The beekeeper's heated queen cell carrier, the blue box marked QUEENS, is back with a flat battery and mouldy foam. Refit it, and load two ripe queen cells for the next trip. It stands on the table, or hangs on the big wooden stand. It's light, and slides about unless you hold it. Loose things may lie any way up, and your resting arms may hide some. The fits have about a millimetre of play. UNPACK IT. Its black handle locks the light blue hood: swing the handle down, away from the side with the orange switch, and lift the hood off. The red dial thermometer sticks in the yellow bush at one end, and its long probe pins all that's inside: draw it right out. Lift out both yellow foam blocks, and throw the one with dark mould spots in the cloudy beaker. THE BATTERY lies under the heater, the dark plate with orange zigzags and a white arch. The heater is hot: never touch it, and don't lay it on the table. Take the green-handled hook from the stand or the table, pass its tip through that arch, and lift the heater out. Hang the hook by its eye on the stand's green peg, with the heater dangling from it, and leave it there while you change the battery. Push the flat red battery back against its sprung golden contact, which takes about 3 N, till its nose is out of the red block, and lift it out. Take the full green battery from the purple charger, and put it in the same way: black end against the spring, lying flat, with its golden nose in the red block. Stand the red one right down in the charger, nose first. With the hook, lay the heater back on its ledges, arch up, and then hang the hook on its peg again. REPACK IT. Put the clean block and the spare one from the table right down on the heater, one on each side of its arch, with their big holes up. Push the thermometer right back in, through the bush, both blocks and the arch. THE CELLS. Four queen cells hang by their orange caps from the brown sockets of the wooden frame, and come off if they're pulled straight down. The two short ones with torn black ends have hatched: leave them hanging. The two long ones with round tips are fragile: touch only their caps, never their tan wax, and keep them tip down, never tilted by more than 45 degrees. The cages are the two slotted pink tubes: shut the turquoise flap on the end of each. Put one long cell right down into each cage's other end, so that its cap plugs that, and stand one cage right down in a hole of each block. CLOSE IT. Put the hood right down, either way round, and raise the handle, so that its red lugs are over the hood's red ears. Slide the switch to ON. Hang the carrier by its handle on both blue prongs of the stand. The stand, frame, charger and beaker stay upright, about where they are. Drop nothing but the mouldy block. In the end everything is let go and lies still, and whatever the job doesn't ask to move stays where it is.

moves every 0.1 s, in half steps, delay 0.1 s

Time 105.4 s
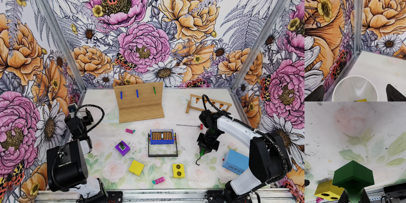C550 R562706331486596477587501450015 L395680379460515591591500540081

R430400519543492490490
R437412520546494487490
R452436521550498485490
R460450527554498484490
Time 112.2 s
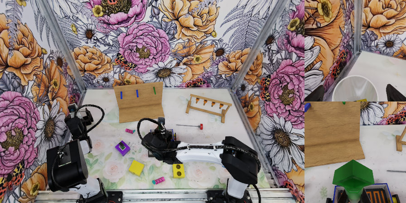C550 R509689360502538593600501497015 L395680379460515591591500540081

R486554511495494497490
R489552508495494497490
R492548507495494497490
R491536509496496498490
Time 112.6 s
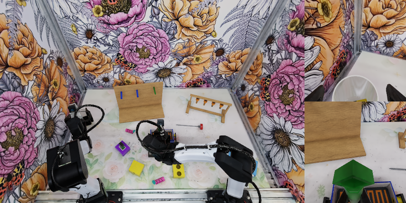C550 R508694360502538592600500498015 L395680379460515591591500540081

R489528508496496498490
R489522508496496498490
R491520509496496498490
R491520509496496498490
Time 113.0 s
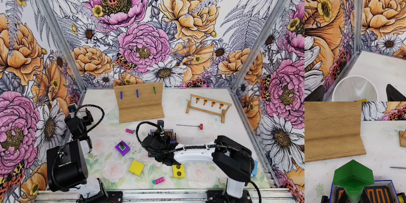C550 R508695360502539592600500498015 L395680379460515591591500540081

R491520509496496498490
R498518508
R504510504
R514502503
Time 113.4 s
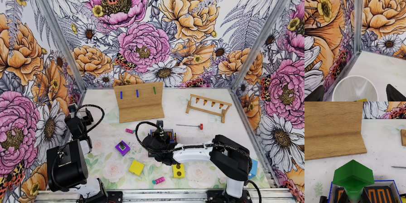C550 R508698361502540592600499499015 L395680379460515591591500540081

R520500501
R524496501
R532496498
R528496498
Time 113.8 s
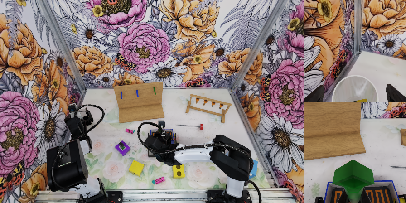C550 R510699361501539592600500499015 L395680379460515591591500540081

R517496497
R508496497
R506496496
R506496496
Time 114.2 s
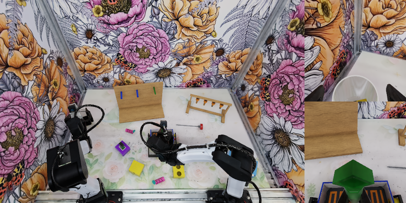C550 R512699361501539592600500499015 L395680379460515591591500540081

R506496496
R508492497
R506486496497498496490
R505482498
R501476498
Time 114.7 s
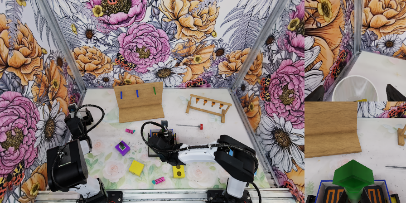C550 R513699361501541591600498500015 L395680379460515591591500540081

R500472500
R501468503
R501464503
R500458504
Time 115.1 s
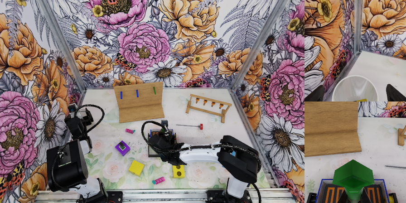C550 R514697360500542591600498501015 L395680379460515591591500540081

R500452504
R500448504
R502446505503504499490
R503448504
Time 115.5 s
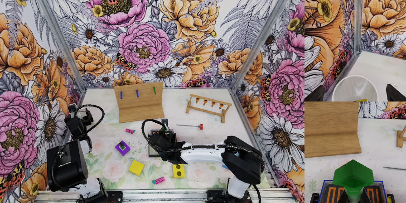C550 R514694360500543590600497502015 L395680379460515591591500540081

R499438506
R496428504505502503490
R486418515506498505490
R477412524507494508490
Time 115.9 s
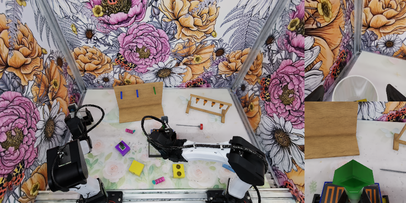C550 R514689360501544590600495502015 L395680379460515591591500540081

R471420550507492508490
R468430569507492508490
R472444562507492508490
R466462568507490508490
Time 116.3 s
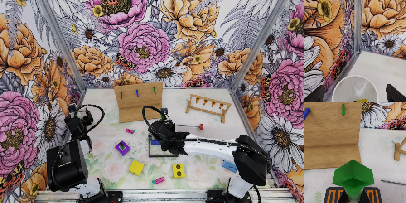C550 R512679367498543590600497504015 L395680379460515591591500540081

R458478575506486505490
R460482563505488507490
R460476572508488511490
R459472578512488512490
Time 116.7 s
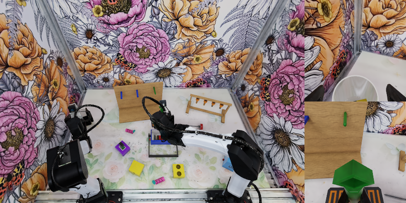C550 R511679377495544590600496508015 L395680379460515591591500540081

R457470568512490512490
R462490573512492512490
R462504573510490512490
R462500559510492512490
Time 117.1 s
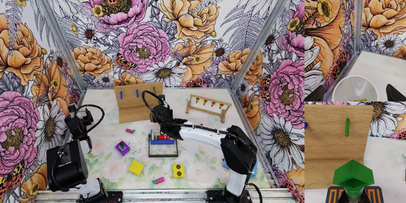C550 R509680386491543590599497511015 L395680379460515591591500540081

R468510556509494509490
R470506548509494509490
R468506547509494509490
R473504542509496509490
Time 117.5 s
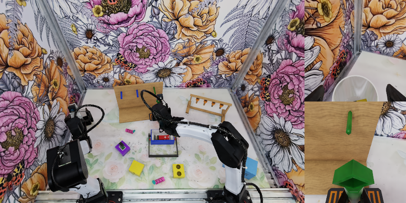C550 R507687393489545589599496514015 L395680379460515591591500540081

R474494543509498509490
R473484540510500512490
R473478540512500512490
R477478538512500512490
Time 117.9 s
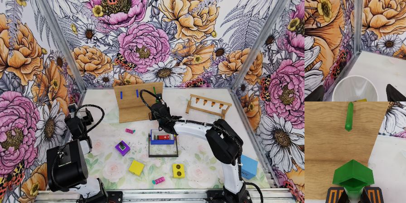C550 R507691397489545588599495515015 L395680379460515591591500540081

R478482536511500510490
R480484537511500510490
R480482537511500510490
R480480532511502510490
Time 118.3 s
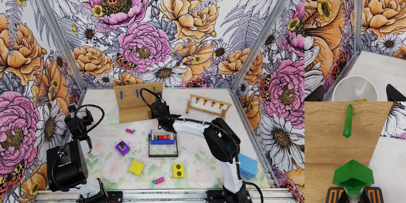C550 R506692400489545589599496515015 L395680379460515591591500540081

R480478526511500510490
R479476521510500512490
R480478517509500509490
R482478518509500509490
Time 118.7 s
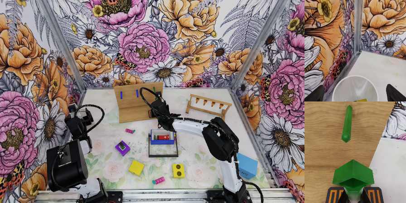C550 R506692402489545589599496515015 L395680379460515591591500540081

R482478518509500509490
R486482515509502509490
R491488509505502507490
R496494504
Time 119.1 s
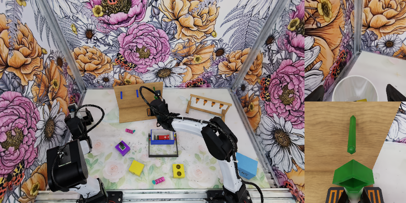C550 R504690403487542590599498515015 L395680379460515591591500540081

hold
hold
hold
hold
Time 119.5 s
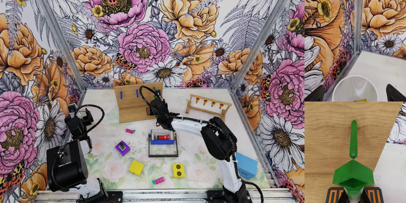C550 R504689404487541590599499515015 L395680379460515591591500540081

hold
hold
hold
R501500507
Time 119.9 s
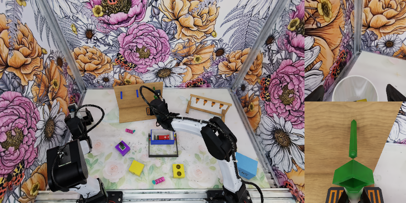C550 R504689404487541590599500514015 L395680379460515591591500540081

R499500515503502499490
R498502513
R503504508
R506502505
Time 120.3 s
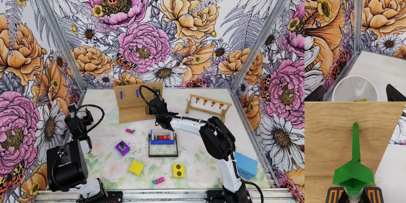C550 R503689405487540591599500514015 L395680379460515591591500540081

R504498504
R504498504
R504498504
R504500511
R500502518
R497502523
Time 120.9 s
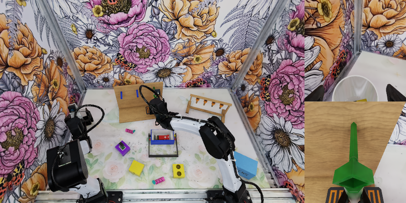C550 R503689406488539591599500513015 L395680379460515591591500540081

R497502525
R496502522
R495504520
R496504513497496496490
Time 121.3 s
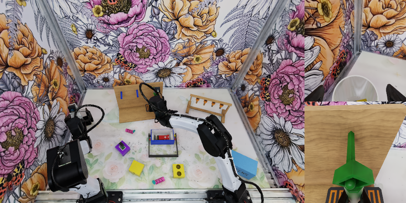C550 R503689411489538592599501512015 L395680379460515591591500540081

R496506512
R496506512
R497506510
R498514504
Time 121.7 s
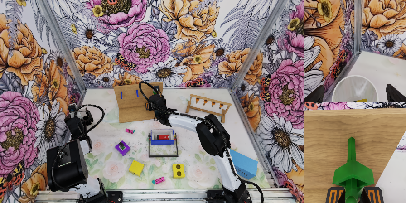C550 R502689413489538592599501512015 L395680379460515591591500540081

R500520500496496498490
R499518497496496498490
R499518497496496498490
R497516496496496498490
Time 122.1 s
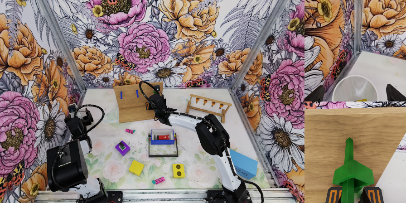C550 R503689414489538592599501511015 L395680379460515591591500540081

R496514496496496498490
R496514496496496498490
R496514496
R497512496
R498510495
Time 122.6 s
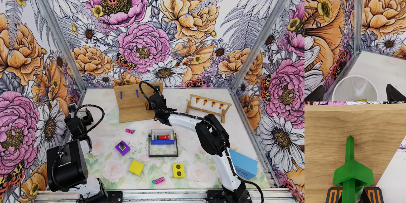C550 R502690414489538592599501512015 L395680379460515591591500540081

R500508496
R502508496
R502506496
R502506496
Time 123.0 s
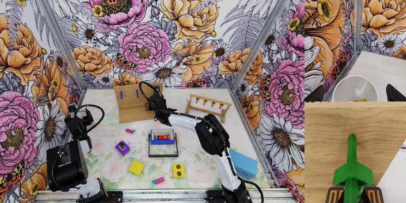C550 R502691414488539591599501513015 L395680379460515591591500540081

R502506496
R502504496
R504504497
R504504497
R503504499
R503504499
R503504499
R503504499
R503504499499500497521
R503504499499500497521
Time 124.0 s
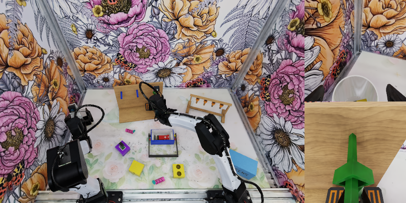C550 R502691414488538591599501513017 L395680379460515591591500540081

R501504498499500497517
R499496502
R499490502
R498490504
